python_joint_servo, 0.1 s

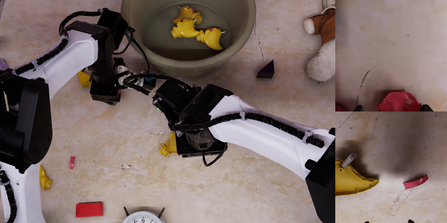R joints 50 109 78 -57 3 44, 236 -37 63, 5 -1 -100, 10 -100 2, 36. L joints -18 125 94 -58 -1 77, 395 179 24, 0 0 -100, -100 9 0, 54. Camera -7 -1 850, 39 4 -92, 2 -100 -4
right.servo_j([0.868, 1.910, 1.369, -0.998, 0.054, 0.770])
right.gripper.move(0.036)
left.servo_j([-0.314, 2.182, 1.636, -1.004, -0.016, 1.343])
left.gripper.move(0.054)

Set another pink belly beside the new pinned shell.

right.servo_j([0.769, 1.874, 1.329, -0.998, 0.009, 0.283])
right.gripper.move(0.037)
left.servo_j([-0.316, 2.181, 1.615, -1.000, -0.016, 1.350])
